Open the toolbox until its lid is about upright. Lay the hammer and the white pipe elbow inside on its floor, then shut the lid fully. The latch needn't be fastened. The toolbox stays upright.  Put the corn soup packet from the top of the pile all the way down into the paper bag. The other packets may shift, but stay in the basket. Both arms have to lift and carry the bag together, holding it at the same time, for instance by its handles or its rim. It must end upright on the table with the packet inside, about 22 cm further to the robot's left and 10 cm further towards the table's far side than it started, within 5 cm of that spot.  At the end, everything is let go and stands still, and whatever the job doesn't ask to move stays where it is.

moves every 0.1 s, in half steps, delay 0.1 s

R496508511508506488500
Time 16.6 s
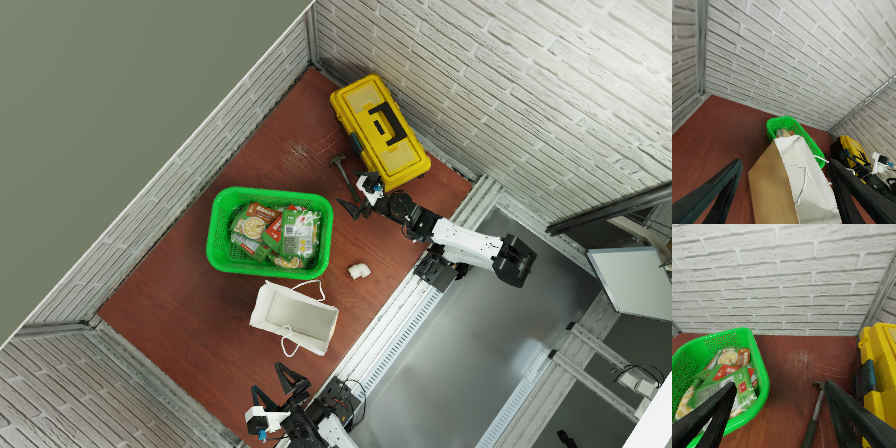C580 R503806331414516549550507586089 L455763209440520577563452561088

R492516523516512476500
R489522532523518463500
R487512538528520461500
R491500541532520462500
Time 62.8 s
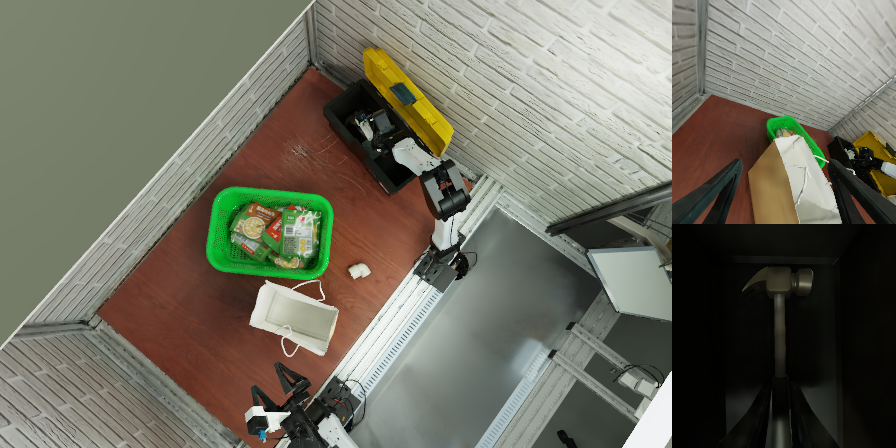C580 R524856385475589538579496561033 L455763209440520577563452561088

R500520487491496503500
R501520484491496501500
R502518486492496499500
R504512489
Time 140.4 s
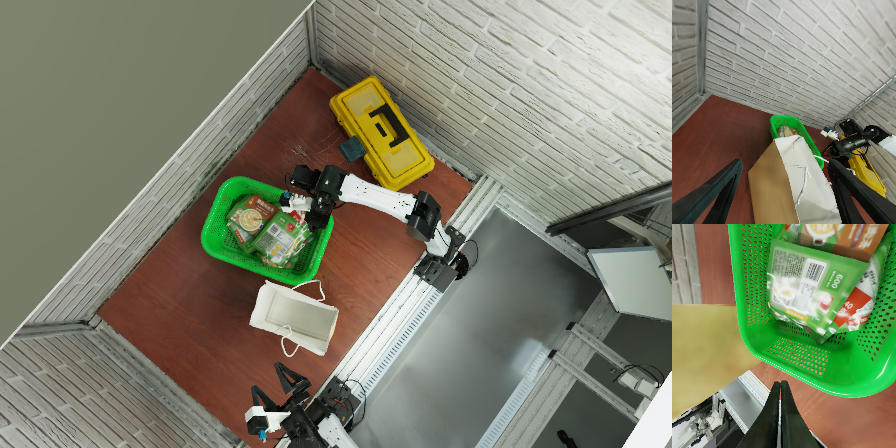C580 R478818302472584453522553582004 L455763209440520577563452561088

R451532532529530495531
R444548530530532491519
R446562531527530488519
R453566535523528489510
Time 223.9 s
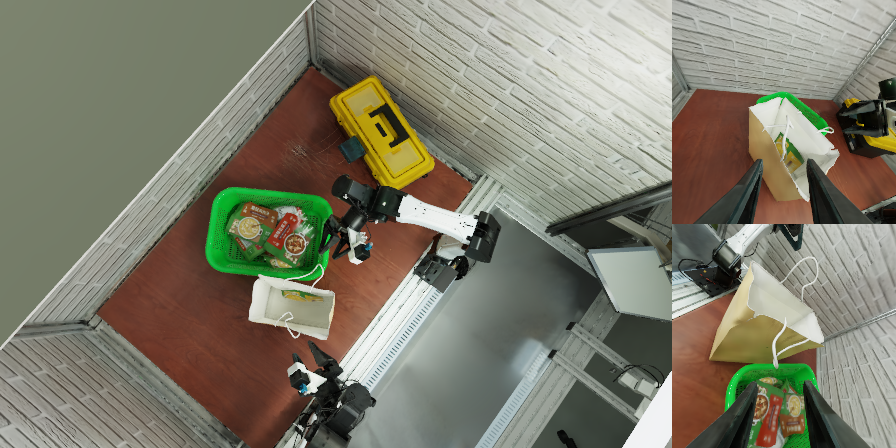C580 R491793280441536428430432523045 L475776223449534579575474561044

R491512489 L489504513499502502500
R482524477 L479508525
R473530468 L476510534499504502500
R463526471501506503500 L488504542503510503500
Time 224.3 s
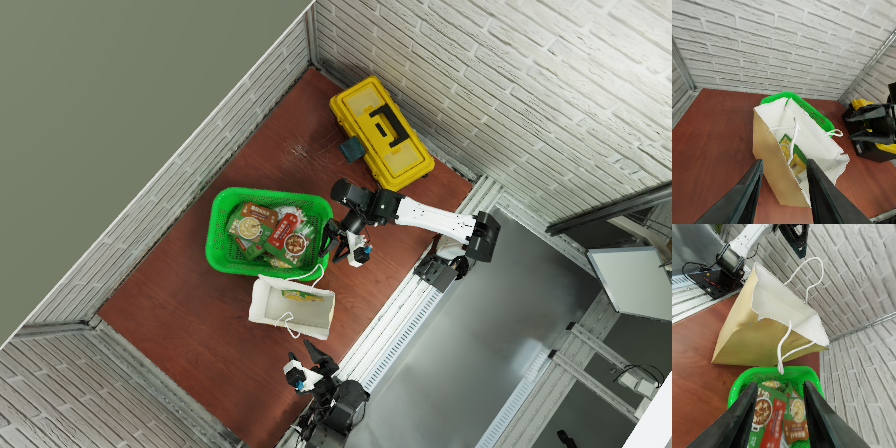C580 R490796276444536425428434522045 L470779224444536575572476565044

R460514481503508505500 L500498544504514501500
R460508487503510505500 L501496540506514502500
R467502498504510506500 L505488529506512500500
R475498504505508504500 L508488521506510500500
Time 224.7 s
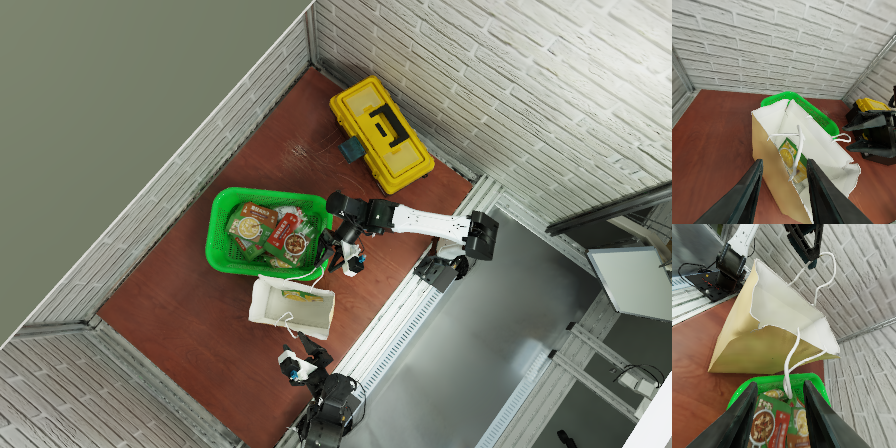C580 R487799271444535425428434523045 L468781228446536576574477564044

R482498509505508504495 L510488514506510500495
R487498508503508503495 L507490511506506500495
R489496509503506503490 L504490508504504499490
R489496507503506503490 L503490505504502499490
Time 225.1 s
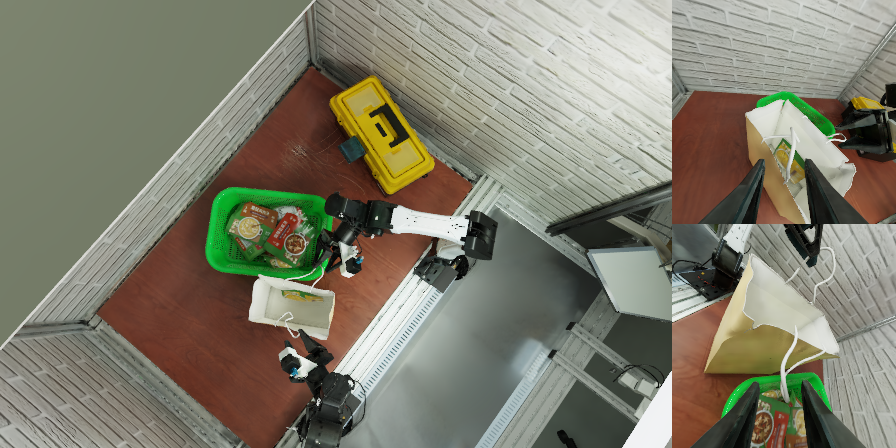C580 R486799272443536426429434523040 L469780230448536578576477561039

R492498506503504503490 L501492504504502499490
R494498504503504503490 L501492503504502501490
R497498503501502503490 L499494502502500501490
R500498500500500500490 L500498500502500501490
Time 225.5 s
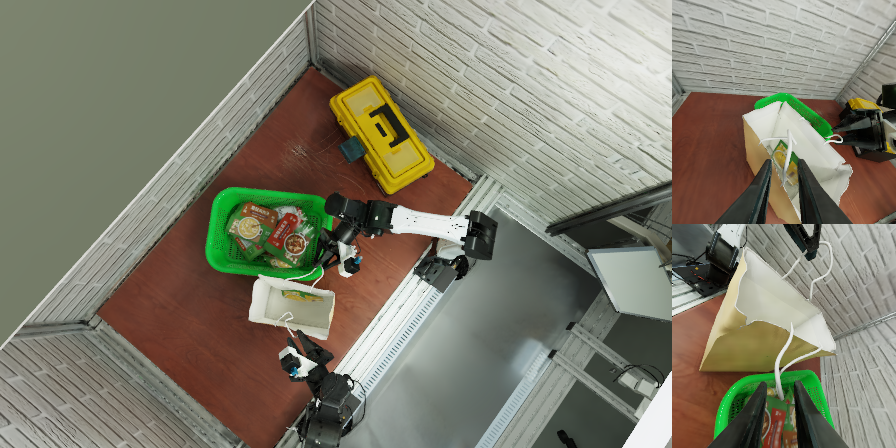C580 R484799272440536428430433524022 L469779230449534579576476560021

R503500499500500500490 L501500498500500500490
R503500499500500500490 L501500498500500500491
R503500499500500500492 L501502498500500500493
R503498499500500500494 L499502497500500500495
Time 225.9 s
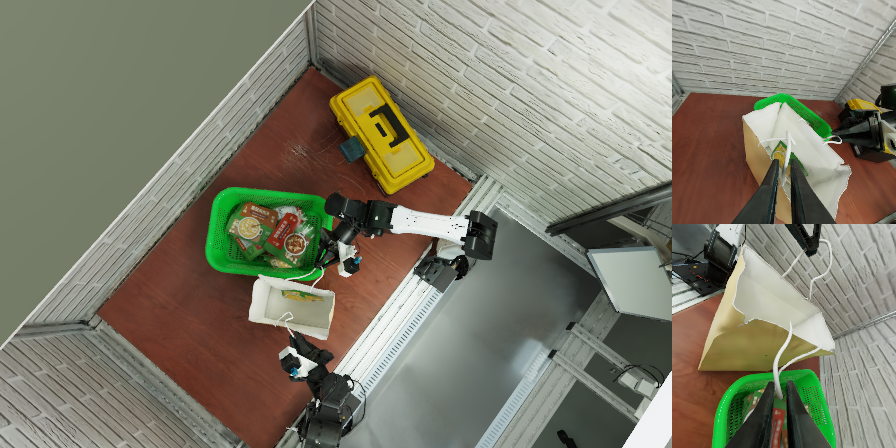C580 R484799273440536428430433524007 L469779230449534579576475560007

R503498499500500500495 L499502497500500500495
R503498499500500500495 L500502500500500500495
L500502500501500498495
hold
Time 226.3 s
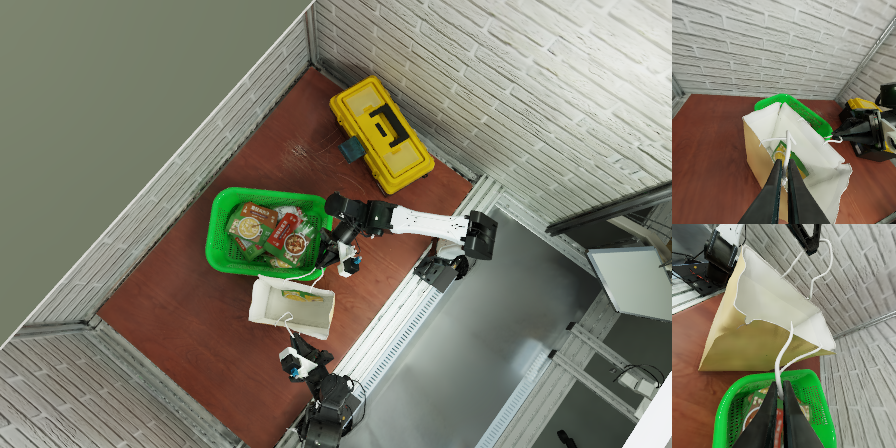C580 R484799272440536428430433524005 L469779230449534579577477559005

R503498499500500500505
R502488501 L499492502501498498505
R502478501 L499482502
R502460501 L499464502
R500444500 L499448502
R500426500 L500428500
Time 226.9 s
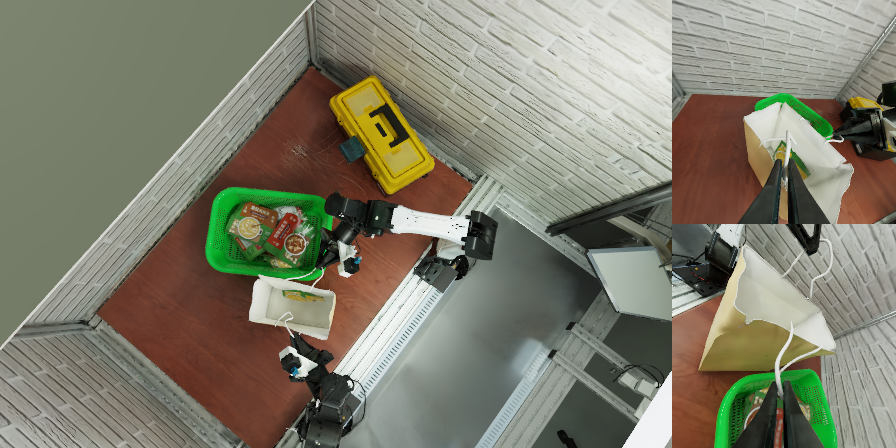C580 R485797272441537428429434525005 L469777230449535579577478560005

R498418499 L498420499
R498438499 L498438499505498497500
R498462499 L498464499
R498484499 L500484500
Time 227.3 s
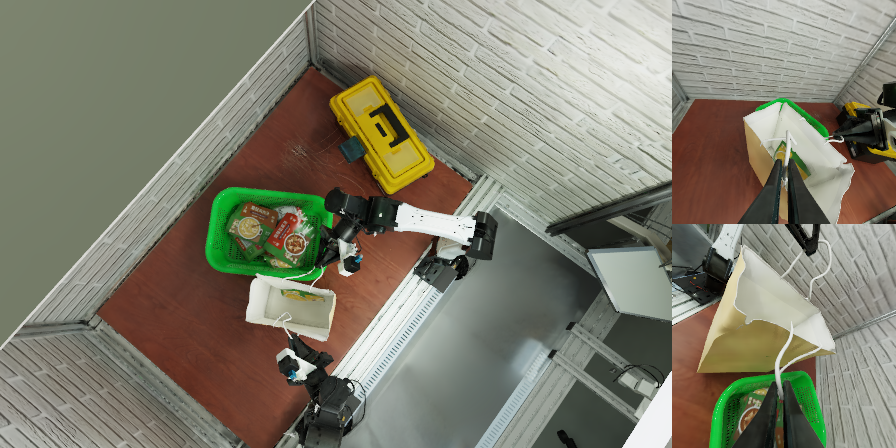C580 R485788272441536428429434525005 L469768230449534579577477560005

R497488501 L500490500
R496486501 L500488500
R496486501503498505500 L500486500
R496486501502498507500 L500486500
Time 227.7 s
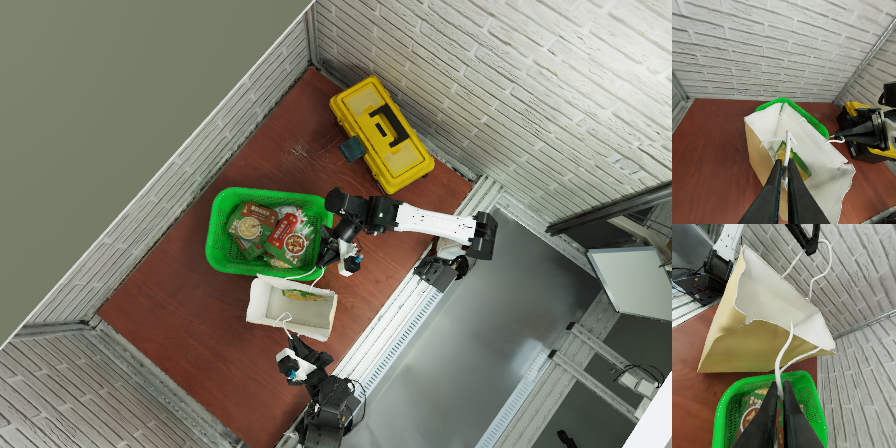C580 R485788272441537428429435525005 L469768230449535579577477560005

R494490500502498507500 L498488499
R494494500 L500494500
R494494500
R496494501
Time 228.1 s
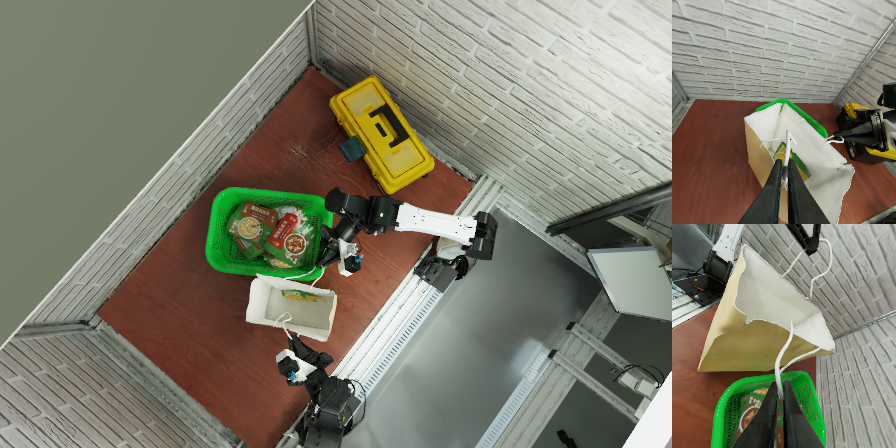C580 R485787272441537428429434525005 L469767230449534579577477560005

R496496501
R496498501
R496498501
R497496501
R498496499
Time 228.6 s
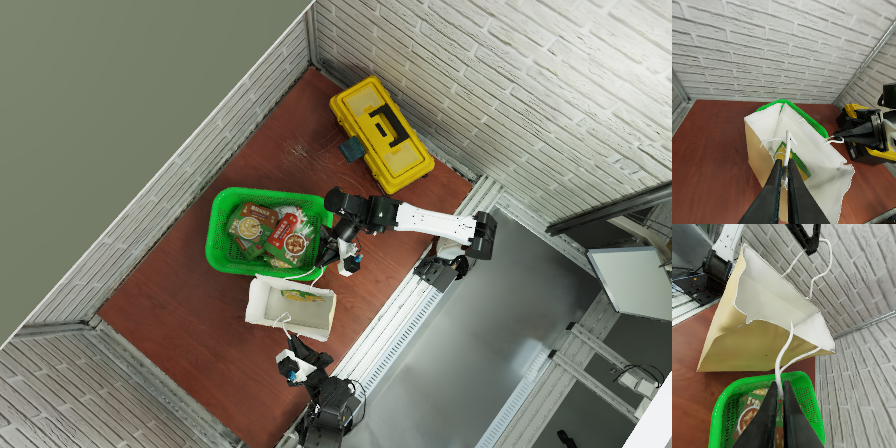C580 R485787272441536428429434525005 L469767230448534579576477560005

R500496500
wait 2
R490496492 L491498495
R481496487 L480498489
R464494475 L467496479
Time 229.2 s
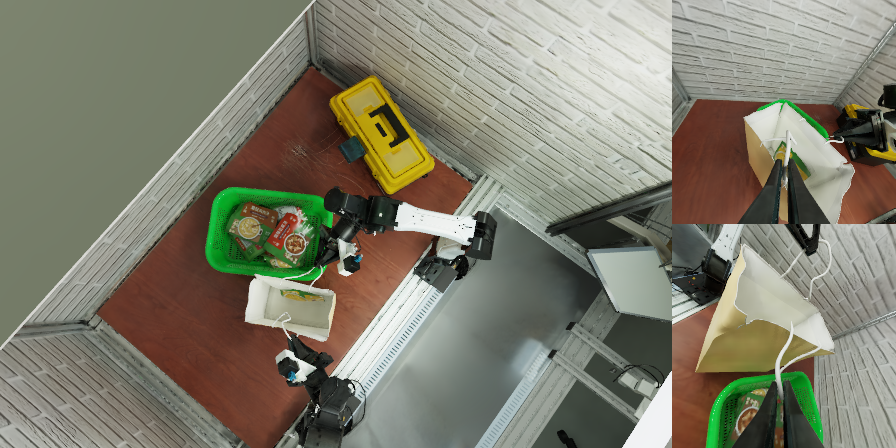C580 R484787272440536428430433524005 L468767230448534578576476561005

R452494467 L457494471
R449494464 L455496470
R451494465 L456498473499506504500
R455496470 L462502475496508505500
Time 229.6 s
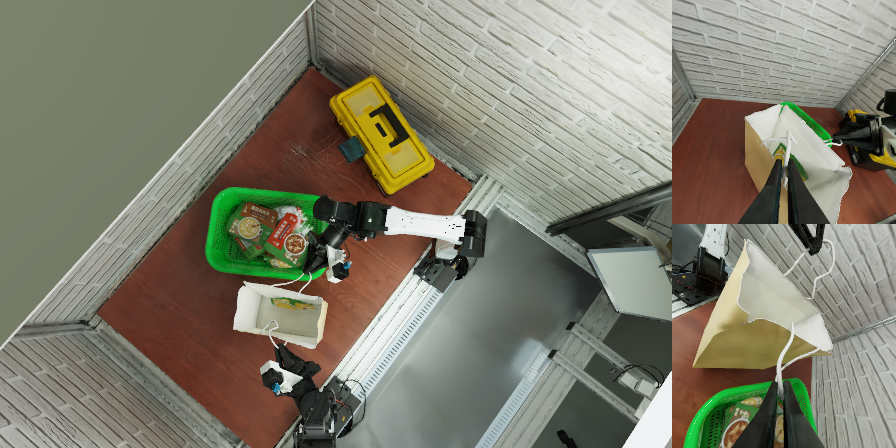C580 R476786267441536428431432523005 L461764224447533578573472562005

R458496474 L466510482492510506500
R460496474 L473512485492514506500
R463496473 L476510484492516506500
R463498473 L478510482492516506500
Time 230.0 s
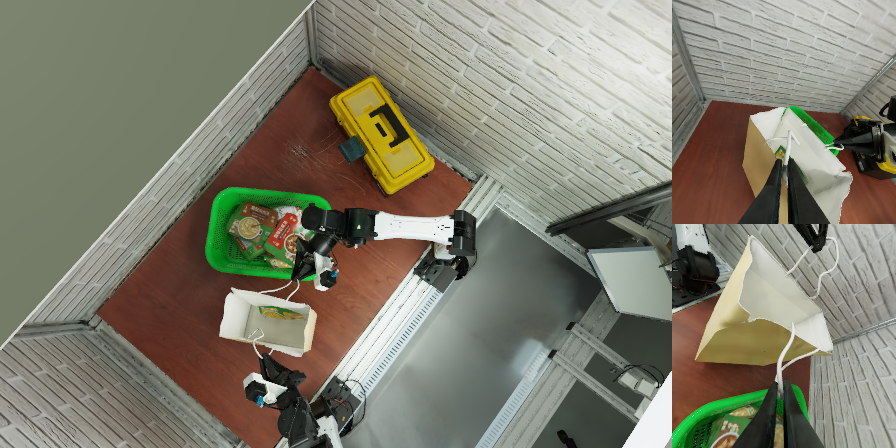C580 R468785263441536428431431523005 L451763219444533576571472564005

R461500472 L480510485492516506500
R457502471 L478510484492518506500
R455504470498502493500 L474512483492518504500
R449506464498504493500 L467512479492518504500
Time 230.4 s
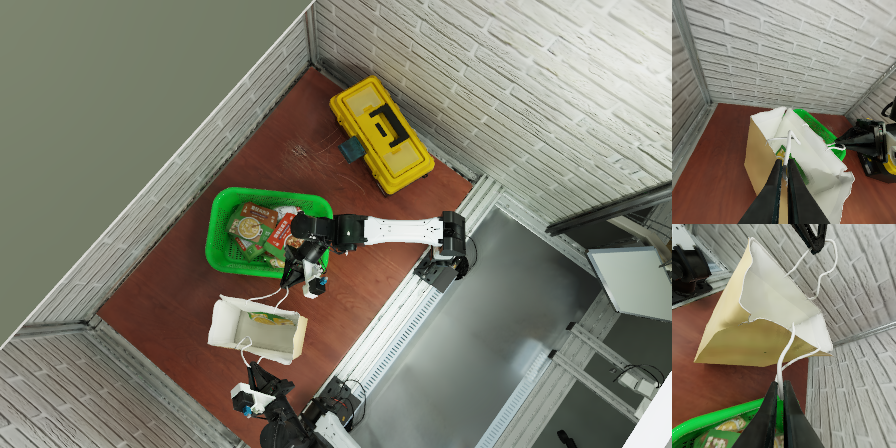C580 R461784258440535428432430523005 L444763214443532576571473565005

R445508461498504493500 L461514477493518502500
R437510456498504493500 L455514470493520502500
R431510454498502493500 L449512469493520502500
R441510462498502493500 L462512475495520503500
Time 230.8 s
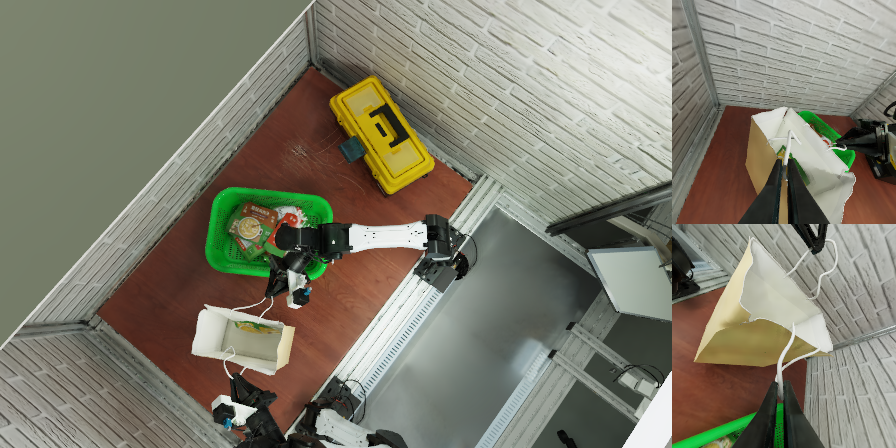C580 R450784251440535428432430523005 L433763207443532576571474565005

R441510462499504491500 L464514475496518501500
R442510460501504492500 L461512470497516501500
R447508462501504492500 L469508473497514501500
R451518463501504490500 L470510475498514499500
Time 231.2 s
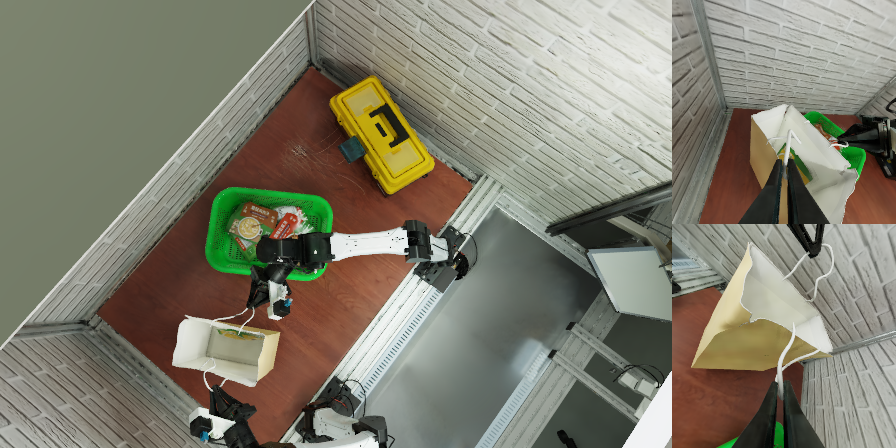C580 R441783246440533427433429523005 L424763202444533576573476564004

R453524463500502487500 L471514474499512497500
R459524463500502487500 L475516475499510497500
R468530468500502487500 L483518480501510498500
R487546481501502485500 L500532494501510496500
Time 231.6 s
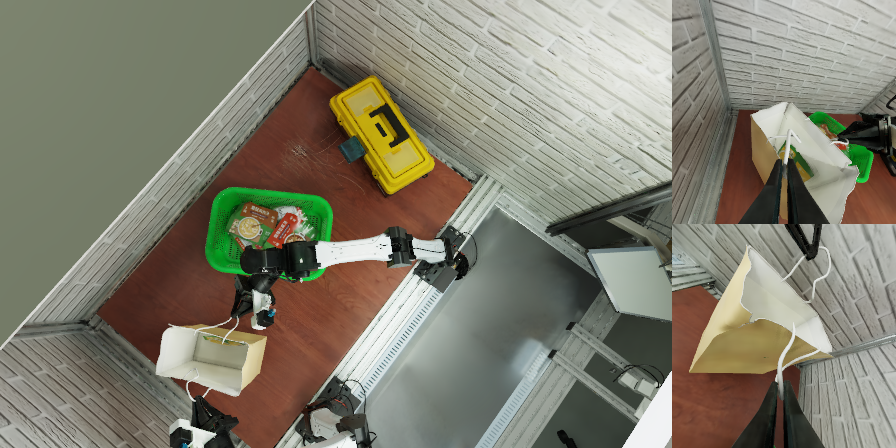C580 R432784240439533428434429523005 L415764196445534577574476563004

R497556491500502487500 L510540501501508496500
R502564494500502487500 L517550506503508497500
R504566495499502489500 L517552506503508497500
R508536496500504494500 L521536507502508501500
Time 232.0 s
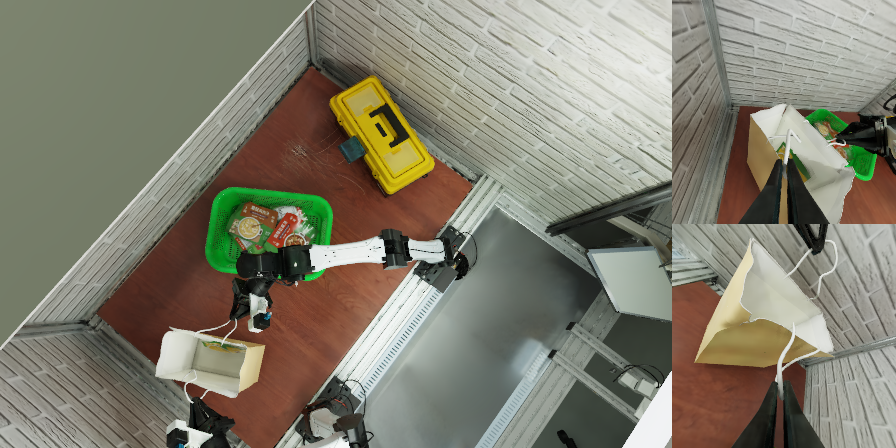C580 R430792239441536428431432522005 L413771195447536577573474563004

R507512498 L522522509503508505500
R509496499 L522520509503508505500
R511496499 L522522509503508503500
R511496499 L520520509502508501500
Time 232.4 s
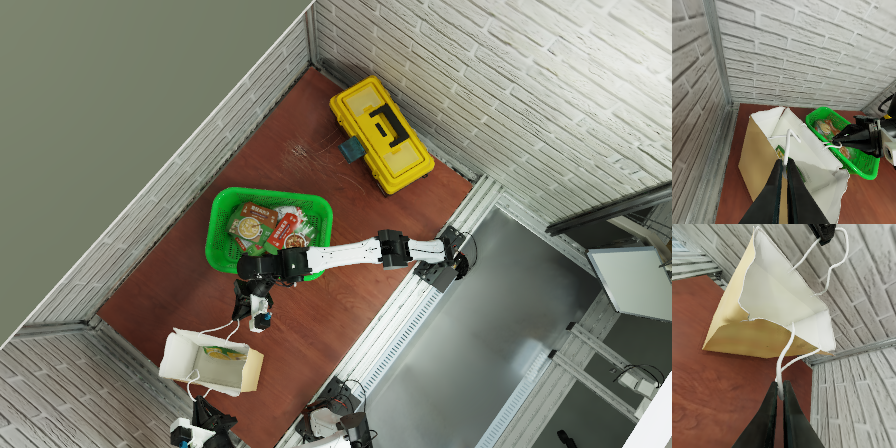C580 R430799239442537427430432521005 L413775195446536576573475563004

R511498499 L518522508502508501500
R513500500499504497500 L519524506502508501500
R513502500497504495500 L519528506503508499500
R513498500497504495500 L519526506503508497500
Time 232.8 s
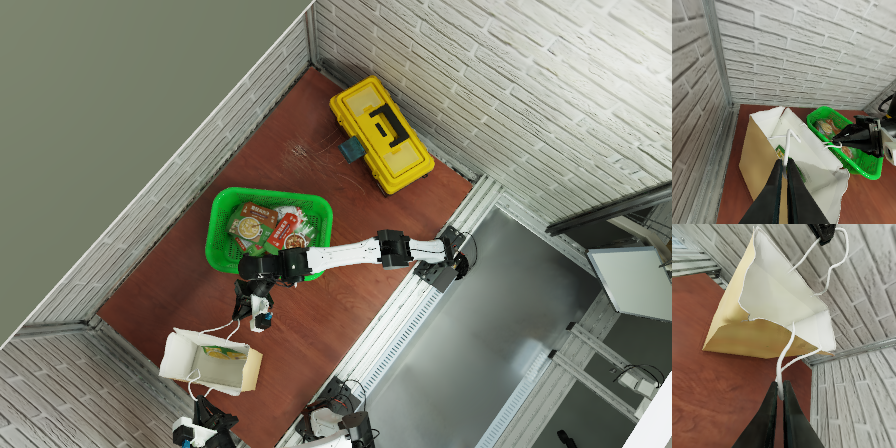C580 R430800238441536427431431522005 L414776195446535576574477563004

R515496501498504493500 L518524508504508495500
R515496501498504493500 L518524508504508495500
R515496501498504493500 L519522506503508492500
R515496501498504493500 L519522506503506492500
